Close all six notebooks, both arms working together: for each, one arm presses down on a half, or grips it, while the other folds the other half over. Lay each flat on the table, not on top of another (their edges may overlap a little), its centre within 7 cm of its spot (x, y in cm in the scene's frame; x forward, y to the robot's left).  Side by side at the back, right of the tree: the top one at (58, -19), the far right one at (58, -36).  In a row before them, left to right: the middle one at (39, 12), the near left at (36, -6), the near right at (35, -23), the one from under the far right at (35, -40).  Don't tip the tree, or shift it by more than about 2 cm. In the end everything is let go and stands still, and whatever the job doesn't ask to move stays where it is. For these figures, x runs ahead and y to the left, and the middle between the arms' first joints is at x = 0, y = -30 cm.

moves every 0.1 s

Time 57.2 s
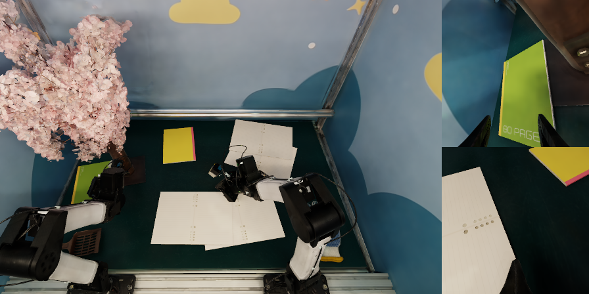C550 R495710371431566530541501591000 L383699371437545563568571517053

L498506493497499501500
L499505495
L499503497
L500502498
hold
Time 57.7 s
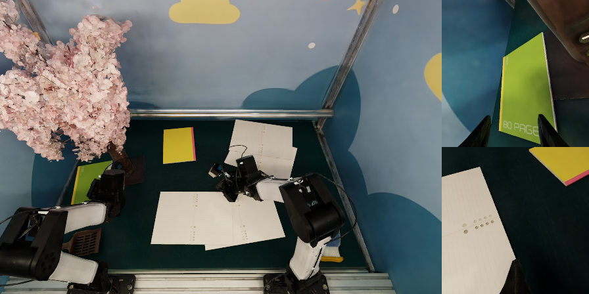C550 R495710371431566530541501591000 L382700370436547561567572516053

hold
L500498501
L500498502
L500498502
L500498501
L500498501
hold
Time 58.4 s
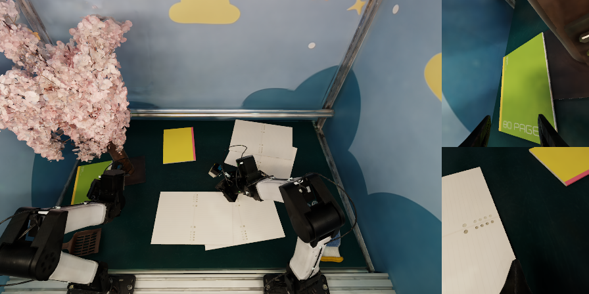C550 R495710371431566530541501591000 L382700370436546561568572516053

hold
R501499496499501498500 L507500496497500497500
R501498491497503495500 L514500492494500494500
R502497484495505492500 L525501485490500488500
R502497477493506490500 L532499482488499484500
R503500473491508488500 L536503476485499480500
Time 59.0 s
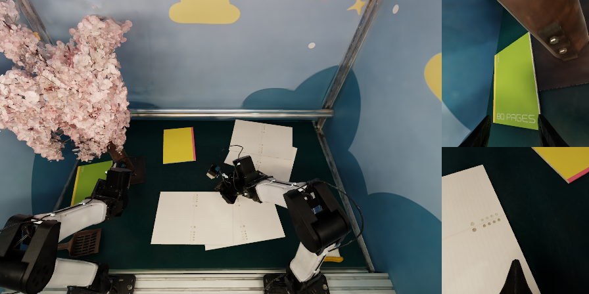C550 R494707367436571531544500590000 L390699367442556559574567510053

R506504472489509486500 L537510470481498479500
R508508471488510485500 L537515464478498479500
R510509472488511484500 L537516462477498479500
R509506474489511485500 L537515462477497478500
R508503476490511485500 L538514462478497478500
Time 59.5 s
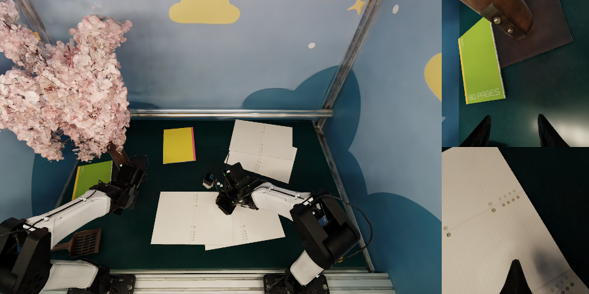C550 R496709355452584525551504586000 L405701359459578546588548497053

R507501478491511486500 L539514462478497478500
R506500479491511486500 L540515462477497479500
R506501478491511486500 L540516462477497479496
R506502477491511486500 L541516463477497479500
R506503476492511486500 L541515463477498479500
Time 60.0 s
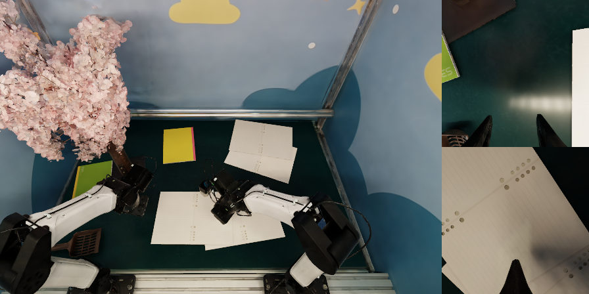C550 R496710345469593519560504580000 L420706349480594527596524489050

R507505478492511486500 L540513466478498480500
R507504485494509489500 L530509473482498484500
R506504489495508490500 L527507476484498486500
R505506490495507490500 L524506478486498488500
R503507489495506491500 L524505480487498489500
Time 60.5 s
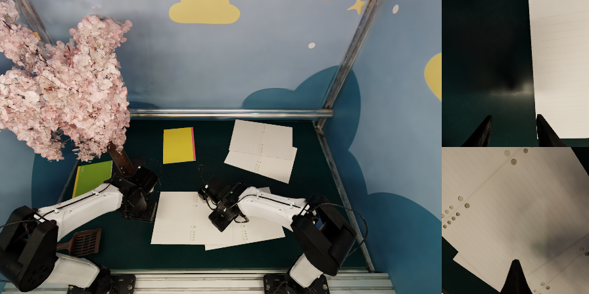C550 R498710338480597514566502575000 L430711342497599513599504487050

R503507490495505492500 L521504481488498490500
R504506493496505493500 L516503484489498492500
R502505495497504494500 L513502486490498493500
R501505496498503494500 L512502487491499494500
R501505496498503494500 L512502487491499495500
